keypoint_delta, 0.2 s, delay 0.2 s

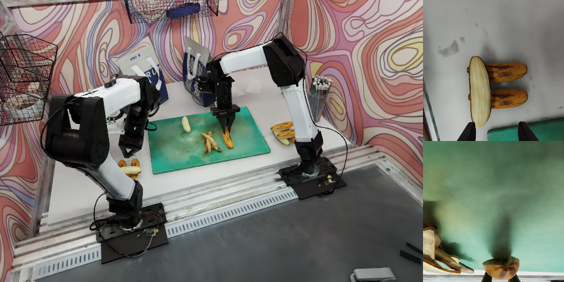R 52 650 779, 8 94 -34, 97 0 25, 15. L -273 588 606, -39 92 0, -11 -5 99, 39. Camera 709, -1 67 74, 100 1 0

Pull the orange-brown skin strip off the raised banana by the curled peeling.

R500500500504500501496500499 L497498489497503491501497482
